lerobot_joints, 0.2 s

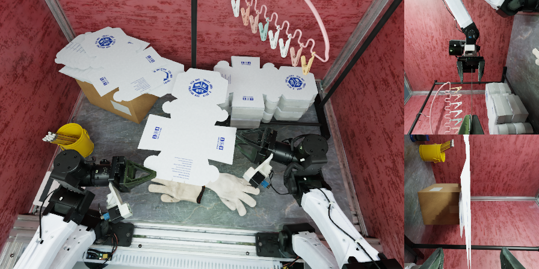R joints 9 56 27 34 -64 -86, 237 -113 282, 30 96 1, -2 0 100, 53. L joints -10 26 20 7 74 89, 119 115 276, 8 -100 0, 1 0 -100, 2. Camera -88 -23 853, 50 2 -86, 6 -100 1
{"right_j1.pos": 8.8, "right_j2.pos": 56.0, "right_j3.pos": 26.6, "right_j4.pos": 34.4, "right_j5.pos": -64.2, "right_j6.pos": -85.8, "right_grip.pos": 54, "left_j1.pos": -10.5, "left_j2.pos": 26.5, "left_j3.pos": 20.3, "left_j4.pos": 7.3, "left_j5.pos": 74.0, "left_j6.pos": 89.5, "left_grip.pos": 2}

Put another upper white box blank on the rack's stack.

{"right_j1.pos": 12.0, "right_j2.pos": 56.7, "right_j3.pos": 25.9, "right_j4.pos": 34.7, "right_j5.pos": -60.3, "right_j6.pos": -85.9, "right_grip.pos": 55, "left_j1.pos": -10.5, "left_j2.pos": 26.5, "left_j3.pos": 20.3, "left_j4.pos": 7.3, "left_j5.pos": 74.0, "left_j6.pos": 89.5, "left_grip.pos": 0}
